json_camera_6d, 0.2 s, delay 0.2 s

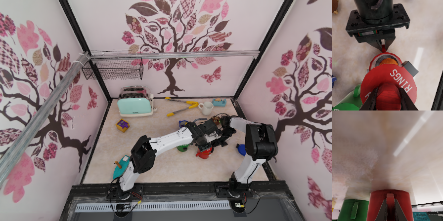R 307 243 897, -44 73 51, 45 68 -58, 10. L 229 203 788, 44 47 77, 31 72 -62, 28. Camera 879, -1 -65 -76
{"right": {"position": [0.307, 0.243, 0.897], "rotation": [0.772, 0.022, 0.636, 0.455, 0.680, -0.576], "gripper": 0.010}, "left": {"position": [0.229, 0.203, 0.788], "rotation": [0.844, -0.508, -0.175, 0.308, 0.725, -0.616], "gripper": 0.028}}

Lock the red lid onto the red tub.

{"right": {"position": [0.307, 0.243, 0.897], "rotation": [0.772, 0.022, 0.636, 0.455, 0.680, -0.576], "gripper": 0.000}, "left": {"position": [0.234, 0.204, 0.794], "rotation": [0.846, -0.502, -0.179, 0.300, 0.727, -0.618], "gripper": 0.001}}
